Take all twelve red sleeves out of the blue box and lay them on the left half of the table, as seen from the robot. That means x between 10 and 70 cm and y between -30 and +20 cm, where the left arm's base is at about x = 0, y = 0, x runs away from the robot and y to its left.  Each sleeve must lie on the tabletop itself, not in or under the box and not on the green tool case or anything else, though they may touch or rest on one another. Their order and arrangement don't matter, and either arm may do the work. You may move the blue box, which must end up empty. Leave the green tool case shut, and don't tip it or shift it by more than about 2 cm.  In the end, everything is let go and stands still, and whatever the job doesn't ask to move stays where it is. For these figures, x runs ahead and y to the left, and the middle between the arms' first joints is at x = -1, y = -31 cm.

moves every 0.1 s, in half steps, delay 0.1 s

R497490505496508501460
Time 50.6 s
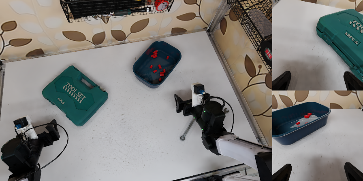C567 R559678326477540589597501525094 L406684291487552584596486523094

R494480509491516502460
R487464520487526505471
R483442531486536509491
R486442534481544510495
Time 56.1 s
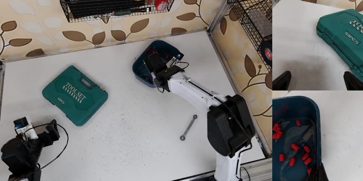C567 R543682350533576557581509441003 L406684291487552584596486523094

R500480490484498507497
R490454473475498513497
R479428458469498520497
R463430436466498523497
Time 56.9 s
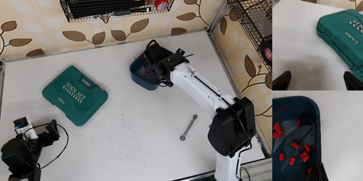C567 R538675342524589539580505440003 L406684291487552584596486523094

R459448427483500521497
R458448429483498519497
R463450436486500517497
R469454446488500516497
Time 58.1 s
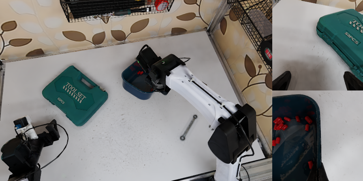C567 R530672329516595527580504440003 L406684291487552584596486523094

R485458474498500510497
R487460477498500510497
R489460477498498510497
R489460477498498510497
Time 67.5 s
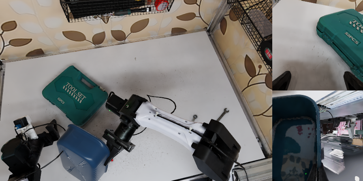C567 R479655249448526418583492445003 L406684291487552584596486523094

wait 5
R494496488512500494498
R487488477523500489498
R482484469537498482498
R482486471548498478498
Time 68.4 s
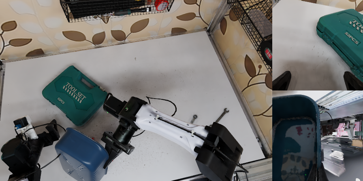C567 R478653244452533419584492447003 L406684291487552584596486523094

R486496489553496475498
R493506503555496473498
R511516515558492472498
R524526520556490471498
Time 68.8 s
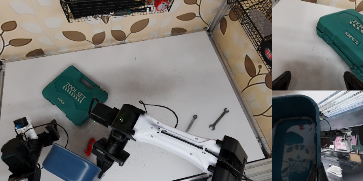C567 R476649240459555427587498450003 L406684291487552584596486523094

R537534525558484472498
R544536530558482472498
R553534538557478474498
R560532544559476476498
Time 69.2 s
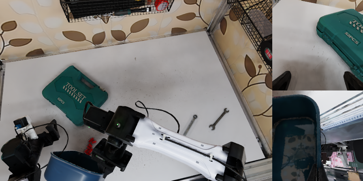C567 R481650242472575440591501458003 L406684291487552584596486523094

R568530552558474478498
R574526555560472481498
R581518559563470485498
R586514562562468489498
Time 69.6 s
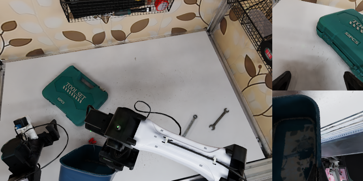C567 R491653247485589456596501471003 L406684291487552584596486523094

R592520566562468489498
R591526572561468491498
R562524563548478494498
R553524567549478499498
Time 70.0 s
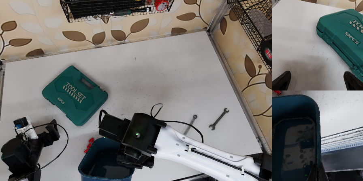C567 R506655252495597475599502487003 L406684291487552584596486524094

R551524575553478502498
R544524569547484500498
R547520576551484503498
R547522582554482506498
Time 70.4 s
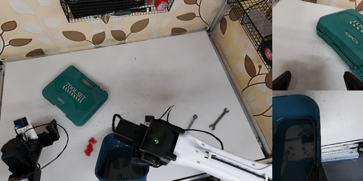C567 R515658257496599489600504498003 L406684291487552584596486524094

R539522574548484505498
R542522579552484506498
R540524585557482509498
R532522577550488507498
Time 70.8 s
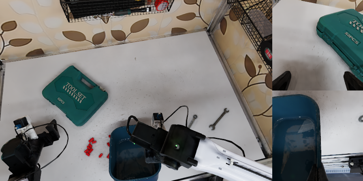C567 R524663262493600506599507510003 L406684291487552584596486524094

R531520581556488508498
R526522586561488512498
R534542587569488513498
R529548589572490516498
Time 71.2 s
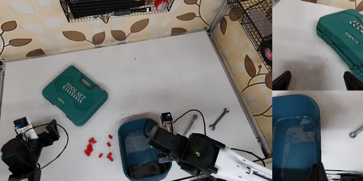C567 R533670267488597523598507520003 L406684291487552584596486524094

R505524579560496516498
R489526575556500515498
R489540569552504514497
R491544559548506513497
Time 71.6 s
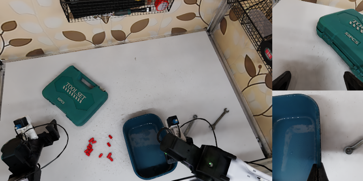C567 R536678273479588542596510528003 L406684291487552584596486524094

R495538548541508509497
R498520538528510502537
R501510531521510499537
R501498531516510500525
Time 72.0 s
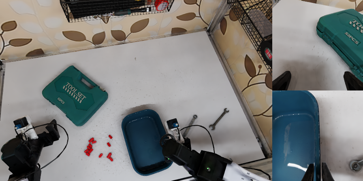C567 R535684275475583550595510530038 L406684291487552584596486524094

R501494531516510500500
R504494530515510499500
R506496528515512497500
R507496524513510497500
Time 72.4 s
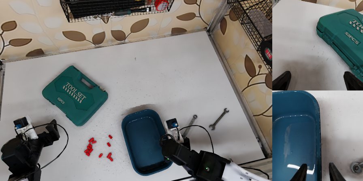C567 R534683277475581553595510530040 L406684291487552584596486524094

R508480518511508498506
R510462510506506499506
R510432500504504501509
R512404494504504501507
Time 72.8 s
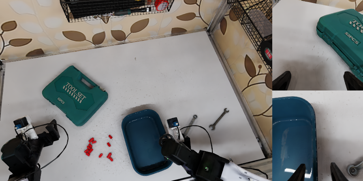C567 R536681278477580556596508528048 L406684291487552584596486524094

R514390491502502500540
R522398484498502498540
R526440483495502493525
R526474485494502490505
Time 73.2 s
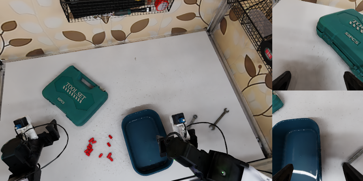C567 R535663279474577559595511528092 L406684291487552584596486524094

R521496488494502490500
R514496491497502495500
R507490495
R505488497
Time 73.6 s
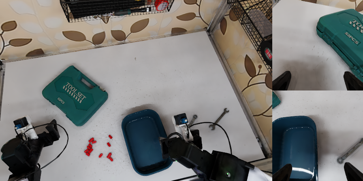C567 R538664277478579557596507527093 L406684291487552584596486524094

R502488498
R500488500
R498492500
hold
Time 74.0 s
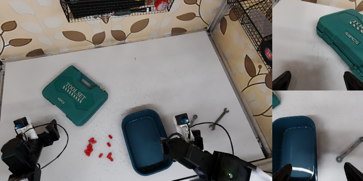C567 R538663277478579557596508527093 L406684291487552584596486524094

hold
hold
hold
hold
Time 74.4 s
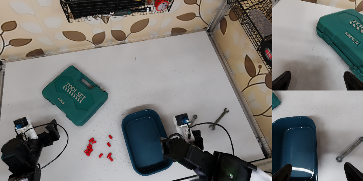C567 R538663277478579557596508527093 L406684291487552584596486524094

hold
hold
hold
hold
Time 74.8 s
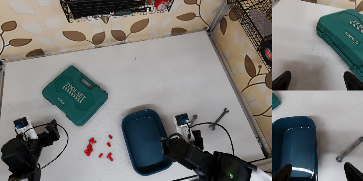C567 R538663277478579557596508527093 L406684291487552584596486524094

hold
hold
hold
hold
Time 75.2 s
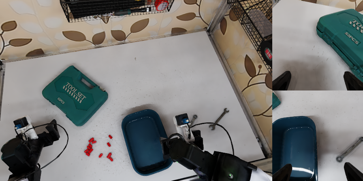C567 R538663277478579557596508527093 L406684291487552584596486524094

hold
hold
hold
hold
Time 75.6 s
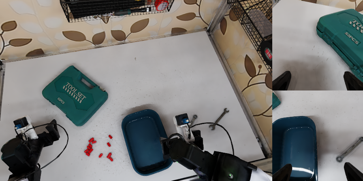C567 R538663277478579557596508527093 L406684291487552584596486524094

done
